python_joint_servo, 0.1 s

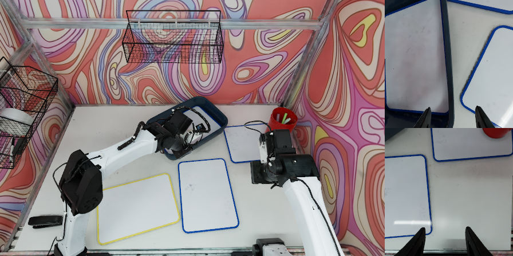R joints 2 60 65 -71 1 1, 226 -301 205, 41 -1 -91, 1 -100 1, 51. L joints -44 120 103 -41 -6 21, 394 -46 120, 44 -27 -86, -83 -50 -26, 52. Camera -120 -74 868, 63 0 -77, -1 -100 0
right.servo_j([0.035, 1.054, 1.130, -1.234, 0.026, 0.017])
right.gripper.move(0.051)
left.servo_j([-0.768, 2.101, 1.794, -0.720, -0.105, 0.372])
left.gripper.move(0.052)

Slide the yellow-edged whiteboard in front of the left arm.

right.servo_j([0.045, 1.070, 1.142, -1.240, -0.001, -0.039])
left.servo_j([-0.816, 1.993, 1.671, -0.774, -0.155, 0.361])
